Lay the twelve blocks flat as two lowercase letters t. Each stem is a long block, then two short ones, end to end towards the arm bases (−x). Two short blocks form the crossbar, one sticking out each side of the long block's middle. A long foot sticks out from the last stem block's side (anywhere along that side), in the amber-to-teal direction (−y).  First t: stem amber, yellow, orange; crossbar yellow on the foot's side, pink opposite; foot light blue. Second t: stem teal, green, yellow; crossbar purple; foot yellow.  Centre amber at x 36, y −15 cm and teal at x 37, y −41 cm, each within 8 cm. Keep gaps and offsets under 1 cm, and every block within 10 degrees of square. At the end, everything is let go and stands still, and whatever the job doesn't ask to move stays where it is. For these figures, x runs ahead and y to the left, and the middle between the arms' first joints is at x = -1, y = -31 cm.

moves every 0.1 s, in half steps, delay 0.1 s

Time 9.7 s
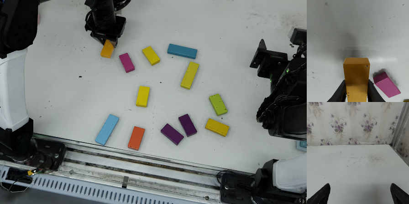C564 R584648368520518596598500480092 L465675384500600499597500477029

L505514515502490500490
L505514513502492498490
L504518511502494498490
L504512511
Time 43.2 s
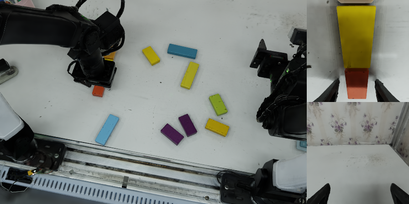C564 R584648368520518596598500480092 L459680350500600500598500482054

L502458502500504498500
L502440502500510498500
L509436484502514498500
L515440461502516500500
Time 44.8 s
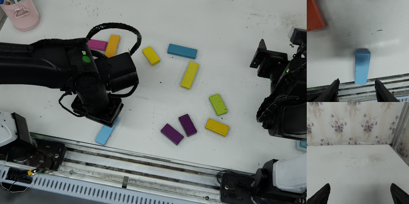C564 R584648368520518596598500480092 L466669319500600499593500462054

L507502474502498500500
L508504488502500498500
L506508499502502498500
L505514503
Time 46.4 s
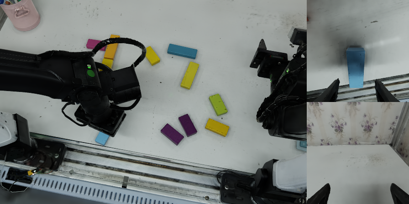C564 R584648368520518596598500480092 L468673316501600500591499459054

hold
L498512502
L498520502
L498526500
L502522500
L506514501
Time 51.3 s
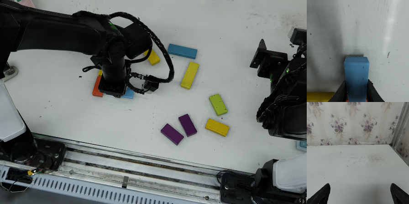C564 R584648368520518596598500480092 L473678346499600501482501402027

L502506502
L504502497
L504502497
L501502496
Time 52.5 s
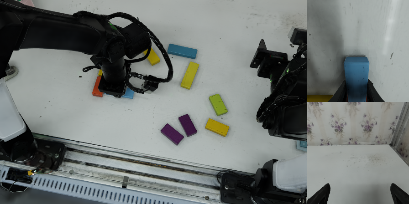C564 R584648368520518596598500480092 L473679347500600500482500402027

hold
hold
L500500500500500500528
L500500500500500500528
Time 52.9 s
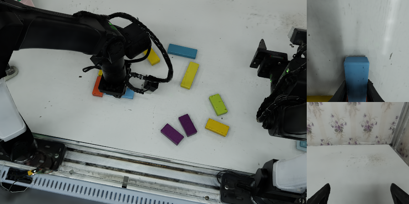C564 R584648368520518596598500480092 L473679347500600500482500402035

L500490500500500500519
L500482500
L500462500500514500500
L502442502500528500500
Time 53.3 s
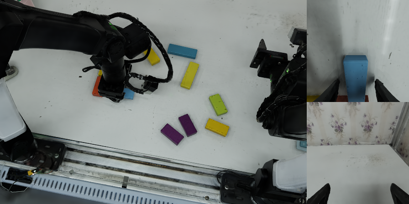C564 R584648368520518596598500480092 L473679346499600499481499402054

L516434521502538498500
L529434537503544495500
L539448556503544495500
L542464561500544500500
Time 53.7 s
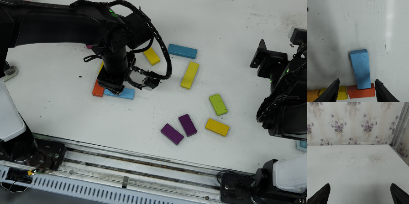C564 R584648368520518596598500480092 L476672350501600500466500406054

L535482554498538502500
L535486554496536503500
L538486558496538503500
L540486560498534502500
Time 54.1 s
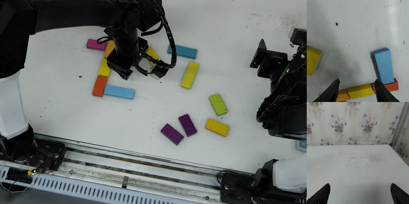C564 R584648368520518596598500480092 L483669360501600500449500414054

L542490561498536502500
L535492554498534502500
L532494551498532502500
L519494533496524503500
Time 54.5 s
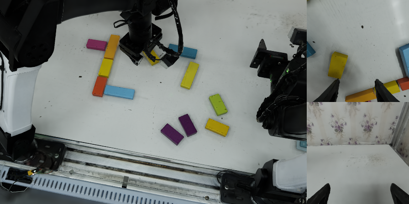C564 R584648368520518596598500480092 L492668373502600501435502424054

L515500526497524505500
L512504520497526505500
L514506522496526503500
L510506520498522502500
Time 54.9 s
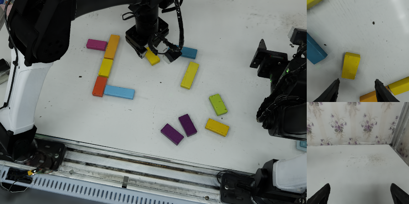C564 R584648368520518596598500480092 L495670377501600500426500432054

L507502515498516502500
L503504507498516502500
L503508506498520502500
L503512504498522502500
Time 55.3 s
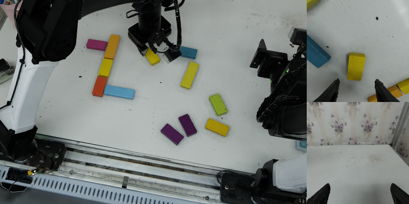C564 R584648368520518596598500480092 L495671379500600499422500438054

L505514505500522500500
L505510505500518500500
L505506505502512500500
L503506504500508500500
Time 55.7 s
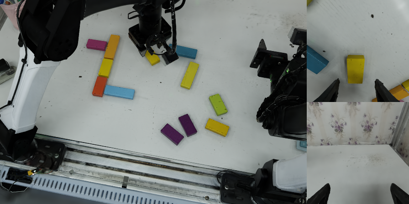C564 R584648368520518596598500480092 L496672379500600499416499446054

L503506504
L502506502
L502504502
L502504502
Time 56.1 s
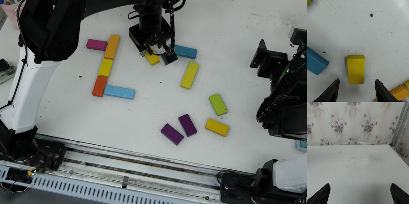C564 R584648368520518596598500480092 L496673379500600499415499447054

hold
L503498504
L503496504
L503496504
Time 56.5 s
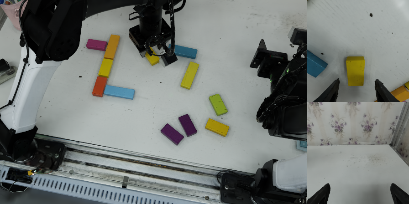C564 R584648368520518596598500480092 L496674379500600498415499448054

hold
hold
hold
hold
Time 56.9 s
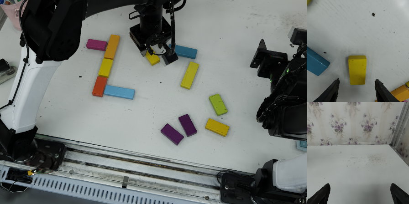C564 R584648368520518596598500480092 L496673379500600499415499448054

hold
L498512498
L498520498
L498528498
L498532498
L497528496
L497526496
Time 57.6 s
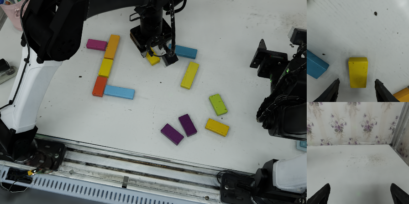C564 R584648368520518596598500480092 L496676380500600499415499448054

L497526496
L497528494
L495530495
L497524494
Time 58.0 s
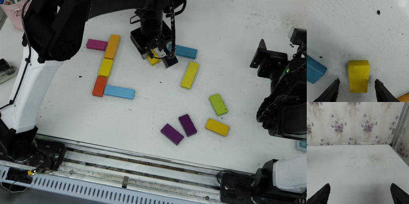C564 R584648368520518596598500480092 L497678380500600499415500448054

L497518496
L497514496
L497512496
L495512495
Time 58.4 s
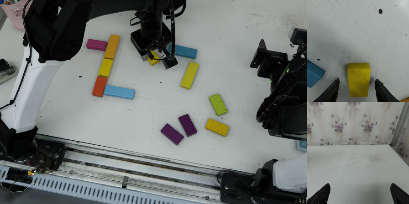C564 R584648368520518596598500480092 L497679380500600499415500448054

L495512495
L495510495
L500504498
hold
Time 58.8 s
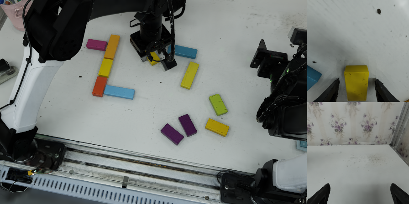C564 R584648368520518596598500480092 L496680379500600499415499448054

hold
hold
L500500498500500500465
L500502498500500500465
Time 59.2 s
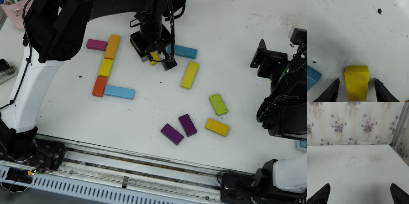C564 R584648368520518596598500480092 L496680379500600499415499448046

L500500498500500500481
L500500498500500500490
L500492498500500500490
L500482498500500500490
L500458498500484500490
L500434498500468500490
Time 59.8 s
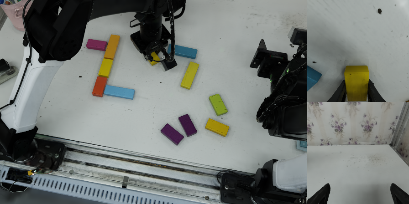C564 R584648368520518596598500480092 L496680379500600499415499447029

L490430502500454500490
L483432505504446497490
L460442506504442497490
L443444509504440497490
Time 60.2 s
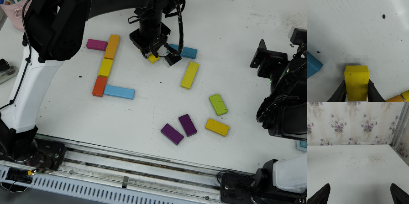C564 R584648368520518596598500480092 L494677379498600497426497432029

L433452513506440497490
L434460517507440497490
L446474514507442495490
L461482518509442494490
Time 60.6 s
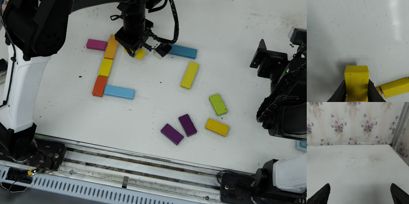C564 R584648368520518596598500480092 L482675379497600495449494414029

L483492519511446494490
L502496522513450493490
L512496522513458493490
L512490520511470494490
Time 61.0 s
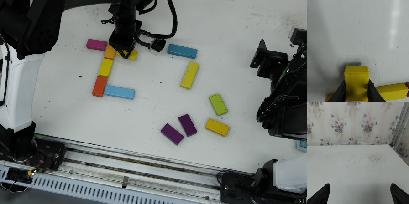C564 R584648368520518596598500480092 L478678380498600495474495404029

L506492519509482494490
L499496518507488497490
L496500519506492497490
L496500519506494497490
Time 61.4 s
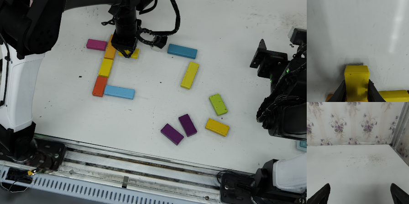C564 R584648368520518596598500480092 L478679381499600497480497402029

L494504520504496497490
L493506518
L495506515
L496502511
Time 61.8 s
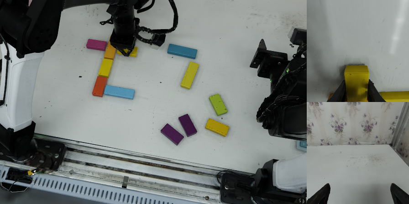C564 R584648368520518596598500480092 L477680383500600498482498402029

L500498508
L501496508
L501496506
L499496506
L501496506
L501496506
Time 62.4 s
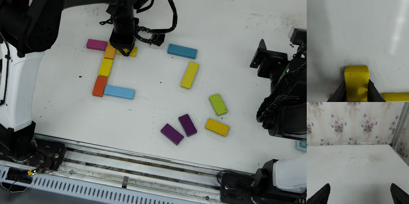C564 R584648368520518596598500480092 L477680384500600498482498402029

L501496504
L503496504
L503496504
L503496504
L503496504
L503496504
L503496504
L503496504
L500496502
L500498502
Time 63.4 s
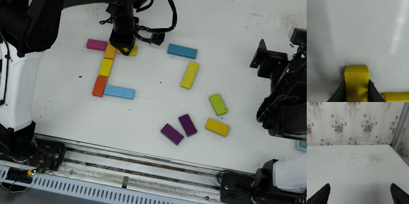C564 R584648368520518596598500480092 L477680384500600499482499402029

hold
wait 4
R490504502488488502500 L500502498500500500526
R478508504476474504500 L500502498500500500526
R458510512468464504492 L500492498500500500518
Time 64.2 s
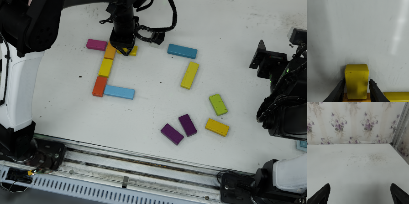C564 R583649367518521596598500482092 L477680384501600499482499402045

R442520515462458503492 L500482498
R425542514453454501491 L500462498500488500500
R418556507449452500495 L500444498500476500500
R413550504449450498493 L485446499500464500500
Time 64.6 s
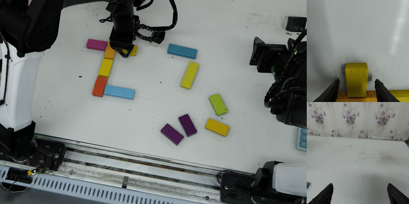C564 R577648371501534594600500499081 L477678385500600499484499401054

R415546504452450495495 L471454495500458500500
R415546502452452493493 L442456495502454500500
R416552498449452491500 L425456492502454500500
R418552495449452489494 L413458490502454500500
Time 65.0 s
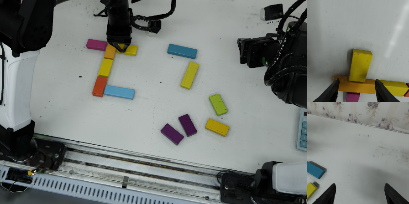C564 R565652375483552584598499521072 L472673385500600499502499400054

R422548495453454489500 L411458492502456500500
R442540487464466491500 L439470491502468500500
R442538485464466491495 L441472489500470500500
R440538485463464487495 L435472488500468500500
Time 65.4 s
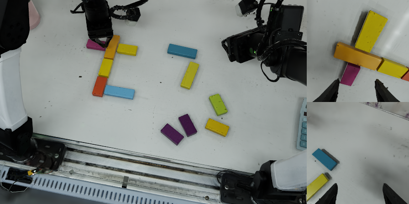C564 R555656377471567569592499540067 L459668386501600499522499402054

R449528491470468490500 L444476486500472500500
R445526490469466488500 L437470488500470500500
R444532486467464486500 L434468486502468500500
R453528489471470487500 L446474486500474502500
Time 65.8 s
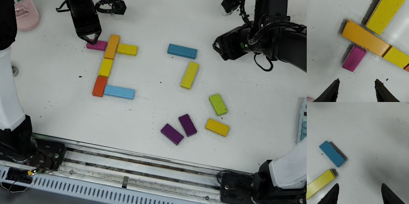C564 R548659379467577555585498553064 L450666386501600499536499407054

R449528487470468483493 L450476485500470502500
R448532483468466480493 L459478487500468502500
R437532492465460474500 L469482486500474502500
R437536490464456470500 L477486486500482502500
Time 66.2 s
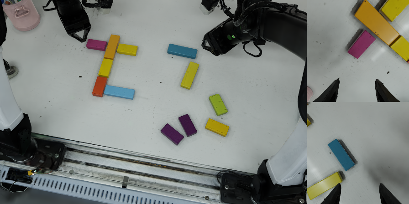C564 R539661381465584541575499566057 L442663386501600499548499413054

R442538483463456466500 L491488485500490502500
R447540478463458464500 L497492486
R452540474465458464500 L497492486
R460538471467462464500 L497492486
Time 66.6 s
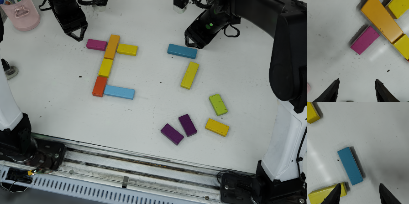C564 R527664386471592525559497581057 L441663385501600499553499415054

R475534466470470469500 L498492490
R483528467471470467500 L499494494
R492526467471470467500
R494522471474472468500
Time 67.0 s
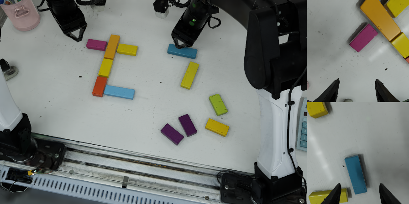C564 R519667387482598513543496590057 L440661384501600500554499416054

R503526465476474472500
R515530462477476474500
R520530466479478474500
R519530474481478475500
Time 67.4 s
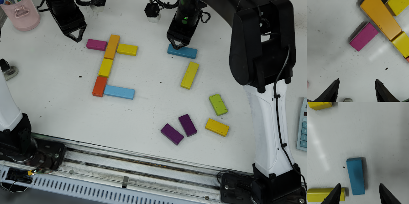C564 R518669387490599507534497594057 L440662384500600499554499416054

R516530475481480477500
R513524473483484483500
R511518471483490487500
R509512470484492491500
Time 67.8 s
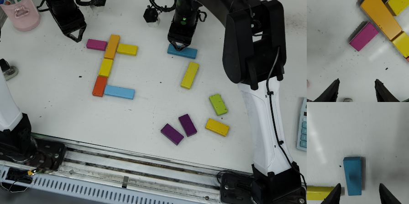C564 R520672387497600505527496596057 L440662384500600499554500416054

R507510472486494492500
R505512475486496492500
R505512475486496492500
R504512477489496494500
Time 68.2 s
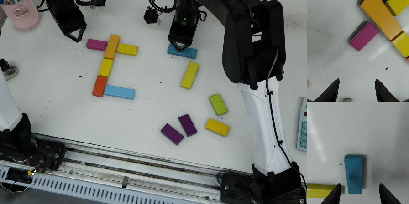C564 R520672386499600502525498597057 L440662384500600499554500416054

R503508481491498496500
R502502489
R503502493
hold
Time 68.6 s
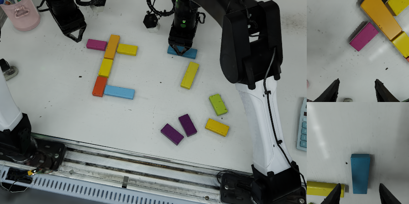C564 R520673384501600498524501597057 L440662384500600499554500416054

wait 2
R505508505
R510516508
R512520510502502502500
R514526508
R511530504
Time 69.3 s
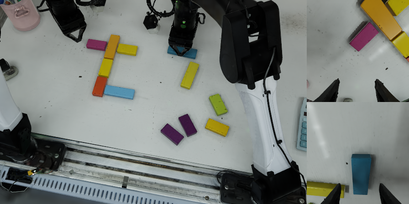C564 R520674384501600498524502597057 L440662384500600499554500416054

R509528504
R509526506
R509526506
R509522504
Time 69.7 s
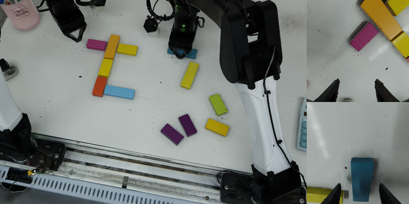C564 R520677384501600498523501597057 L440662384500600499554500416054

R509518504
R511514502
R511514502
R510512500
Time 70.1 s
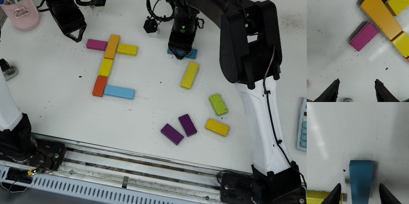C564 R520678384501600499523501597057 L440662384500600499554500416054

R510512500
R510510500
R506506501
hold
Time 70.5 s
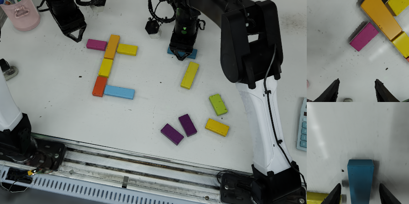C564 R522680384501600498524501597057 L440662384500600500554500416054

hold
hold
hold
hold
R498500498498500500462
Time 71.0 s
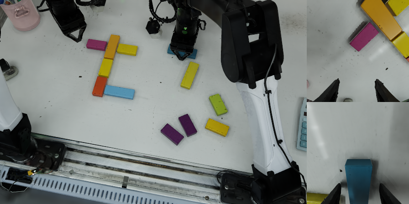C564 R522680384501600499525501597057 L440662384500600500554500416054

R498500498498500500462
R498500500500500500480
R498500502500500500490
R498490502500500500490
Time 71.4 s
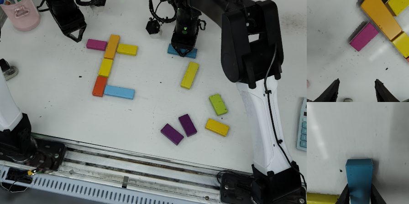C564 R522680384501600498525501597029 L440662384500600500554500416054

R498482502500502500491
R498458502500516500490
R498434502500532500490
R504434499502546500490
R513448491500554500490
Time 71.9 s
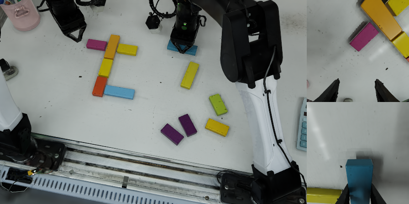C564 R521674386500600500533500594029 L440662384500600500554500416054

R526466479498556498490
R535462479500558500490
R541456480502560502490
R541446488509562502490
